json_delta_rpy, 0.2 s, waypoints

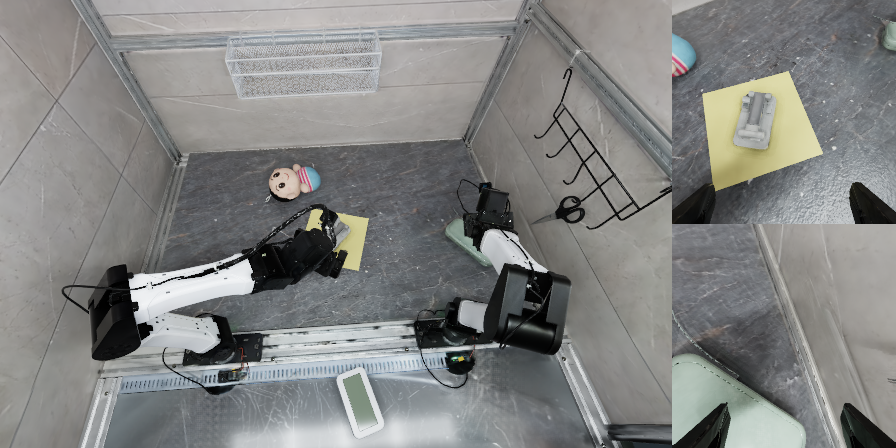R 282 -468 104, 51 -56 -66, -32 -83 45, 75. L 200 15 170, 63 -43 -65, -57 -82 -1, 87. Camera -184 19 871, 54 -3 -84, -7 -100 0

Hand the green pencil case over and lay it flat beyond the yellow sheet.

{"right": {"position": {"x": 0.8, "y": 12.6, "z": -13.5}, "rotation": {"roll": 5.1, "pitch": 11.0, "yaw": 10.1}, "grip": 0.84}, "left": {"position": {"x": -0.3, "y": -1.6, "z": 1.6}, "rotation": {"roll": -0.2, "pitch": -0.1, "yaw": -0.2}}}
